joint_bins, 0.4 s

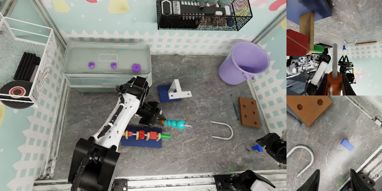R joints -31 58 47 -67 3 23, 151 -408 117, 15 -17 -97, -81 -59 -2, 50. L joints -22 107 82 -67 55 -83, 265 51 147, -31 -75 -58, 90 -43 8, 18. Camera 127 179 750, 40 -8 -91, -4 -100 7

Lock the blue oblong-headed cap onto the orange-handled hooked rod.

119 146 127 137 136 179 139 128 128 128 128 128 128 0
